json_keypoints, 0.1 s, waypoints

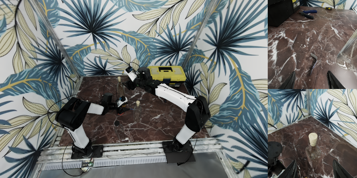R 393 28 277, 56 72 -41, 79 -61 0, 63. L 303 34 69, 18 -89 -42, -98 -21 1, 57. Camera -118 2 813, 63 -3 -78, -5 -100 0
{"right": {"points": [326.1, -59.1, 326.0, 359.9, 53.1, 276.9, 425.8, 2.1, 276.6]}, "left": {"points": [280.5, 140.1, 119.2, 265.0, 25.6, 69.1, 340.0, 41.5, 68.2]}}

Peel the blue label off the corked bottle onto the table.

{"right": {"points": [325.9, -58.6, 326.5, 359.6, 53.7, 277.3, 425.9, 1.7, 276.2]}, "left": {"points": [279.4, 144.2, 141.7, 261.2, 29.4, 92.8, 337.2, 43.7, 92.2]}}
